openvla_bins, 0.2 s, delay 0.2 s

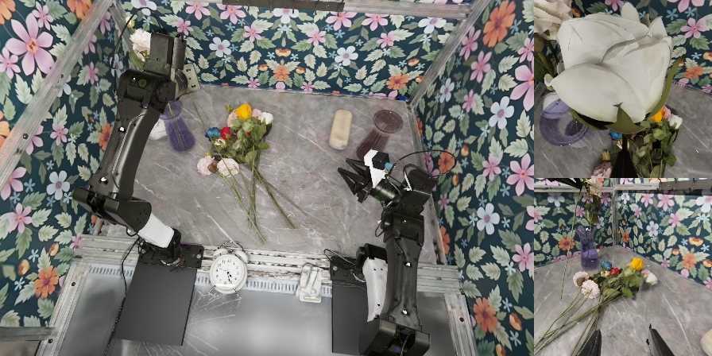R 217 -29 772, -73 -55 40, 68 -65 35, 35. L -226 -268 766, -7 -41 91, 97 -23 -3, 0. Camera 946, 1 -46 -89

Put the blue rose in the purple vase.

128 128 128 128 128 128 93 122 125 104 143 122 134 0
